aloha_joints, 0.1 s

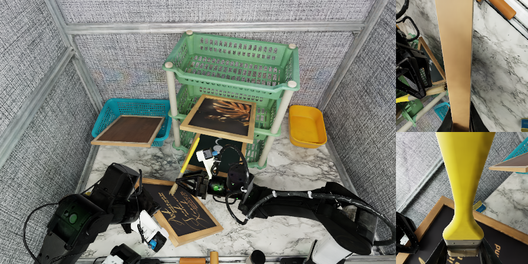R joints 55 95 46 49 -23 47, 219 126 240, 20 98 -1, 67 -15 -72, 37. L joints -31 44 69 -82 11 107, 118 197 263, 35 -45 -82, -51 65 -57, 14. Camera -127 70 893, 64 0 -77, -1 -100 -1
[-0.542, 0.771, 1.199, -1.425, 0.194, 1.871, 0.16, 0.963, 1.660, 0.807, 0.862, -0.404, 0.818, 0.41]

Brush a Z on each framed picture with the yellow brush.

[-0.542, 0.771, 1.199, -1.425, 0.194, 1.871, 0.00, 0.951, 1.709, 0.861, 0.927, -0.459, 0.789, 0.00]
